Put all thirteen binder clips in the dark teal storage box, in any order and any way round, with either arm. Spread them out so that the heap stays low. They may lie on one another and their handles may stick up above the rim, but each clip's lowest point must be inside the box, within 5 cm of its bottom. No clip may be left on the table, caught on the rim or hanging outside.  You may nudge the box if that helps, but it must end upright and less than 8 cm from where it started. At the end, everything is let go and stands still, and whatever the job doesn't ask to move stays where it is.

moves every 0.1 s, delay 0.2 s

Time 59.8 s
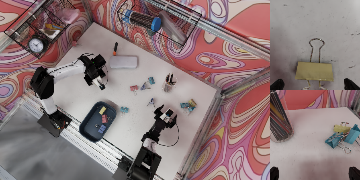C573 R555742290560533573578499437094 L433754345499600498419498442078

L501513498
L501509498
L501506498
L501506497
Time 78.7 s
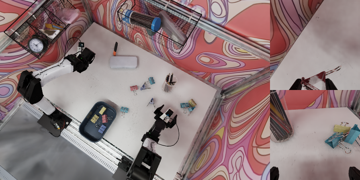C573 R555742290560533573578499437094 L404731376460568562590543510030

L505495449488507497490
L504495448488507497490
L504496447488507497490
L504496448488507497490
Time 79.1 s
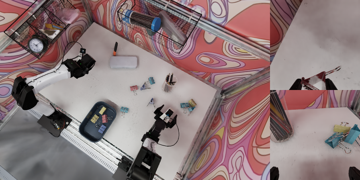C573 R555742290560533573578499437094 L409730363469576557592540497030

L504496448488507497490
L503496448487507497490
L502497448487506498490
L501497448487506498490
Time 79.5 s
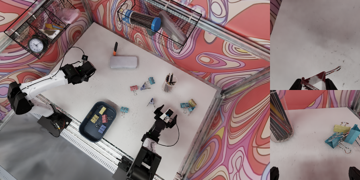C573 R555742290560533573578499437094 L414728349478583552592535483030

L501497448487506498490
L501496450488506498490
L501495450488506498490
L501495449488506498490
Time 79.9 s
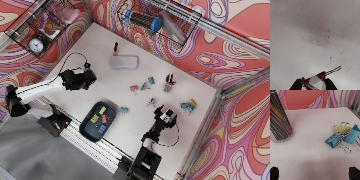C573 R555742290560533573578499437094 L418728334485589543591530470030

L502494451488506498490
L502493451488505497490
L503492452487505497490
L504490453488505496490
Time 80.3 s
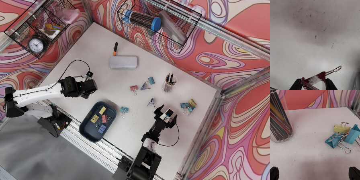C573 R555742290560533573578499437094 L422728319490594534587524458030

L505490453488505496490
L504490452488506496490
L504490453488505496490
L504490453487505496490
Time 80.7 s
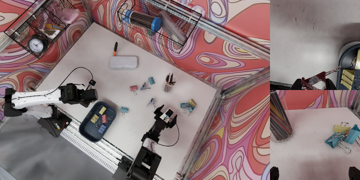C573 R555742290560533573578499437094 L426728305496597523584516447030

L505490453487505497490
L505491454487506497490
L505493454487506498490
L505496453487506498490
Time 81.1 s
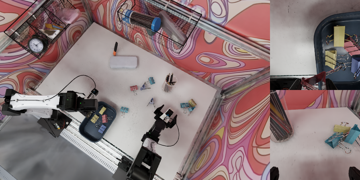C573 R555742290560533573578499437094 L430727290502599512579506438030

L507497454488506498490
L509504455487506498490
L511511457487506497490
L511515460487506497490
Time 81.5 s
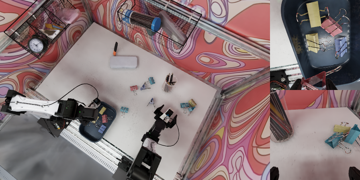C573 R555742290560533573578499437094 L432726276504600500572497431030

L506527470490503498490
L503536480494501499490
L502539487496499499490
L503527490497499498490
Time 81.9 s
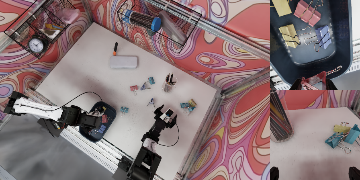C573 R555742290560533573578499437094 L435732266506599489567488427030

L505521493498499497490
L504518495498499498490
L501520496
L499519497
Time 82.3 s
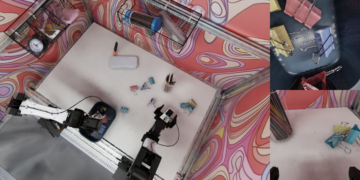C573 R555742290560533573578499437094 L436742264507599488567486427030

L499516497
L497515500
L497514500
L497511500
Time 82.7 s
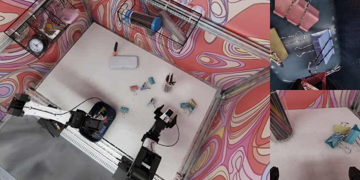C573 R555742290560533573578499437094 L436747263507599486567485427030

L498511500
L497511500
L496508501
L496505501
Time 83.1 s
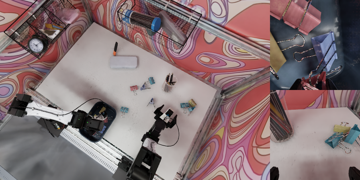C573 R555742290560533573578499437094 L436750262507599486567485427030

L496503501
L495503501
L494503501
L494503501
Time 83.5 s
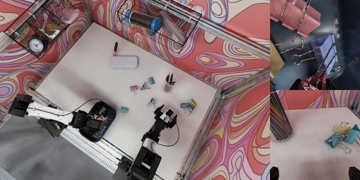C573 R555742290560533573578499437094 L437751262508599486567484427030

L495502501501499501514
L497500500501499500513
L498499500501500500511
hold
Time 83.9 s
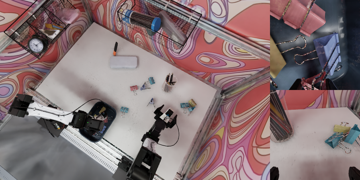C573 R555742290560533573578499437094 L436752263507599486568485428036

hold
hold
hold
hold
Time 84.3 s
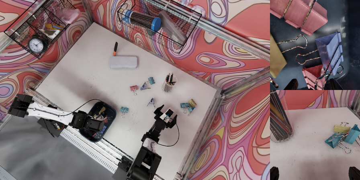C573 R555742290560533573578499437094 L435752263506599487568486428041

hold
hold
hold
hold
hold
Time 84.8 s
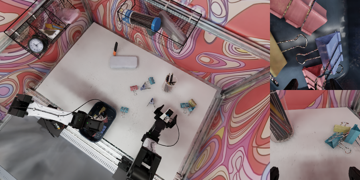C573 R555742290560533573578499437094 L435752263507599487568486428041

hold
R499489501495495500465 L500483501
R497477502489490500465 L500467502
R492469509485485500480 L499455509500500499515
R487468514482482500500 L497453516501500498515
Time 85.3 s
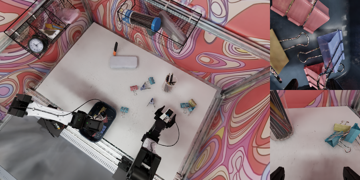C573 R555742290559535573578498438070 L435750263506599487568487428041

R477491516477480502500 L489466527504500500508
R469512515472479504500 L484478535506500502500
R465522516472478504500 L483488540507501502500
R463522518473478503500 L485493541507502500500
